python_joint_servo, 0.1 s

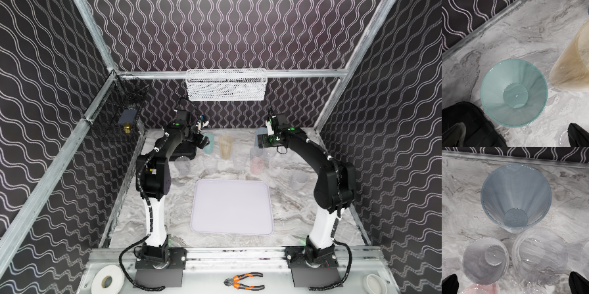R joints 16 110 96 -39 5 7, 493 -184 170, 59 7 -81, 12 -99 0, 93. L joints -9 124 108 -39 21 27, 538 163 148, 48 -43 -76, -66 -75 0, 94. Camera -123 58 881, 63 0 -77, -1 -100 -1
right.servo_j([0.275, 1.926, 1.673, -0.688, 0.096, 0.116])
right.gripper.move(0.093)
left.servo_j([-0.161, 2.156, 1.884, -0.681, 0.364, 0.463])
left.gripper.move(0.094)

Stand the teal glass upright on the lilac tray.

right.servo_j([0.262, 2.001, 1.773, -0.650, 0.084, 0.105])
right.gripper.move(0.094)
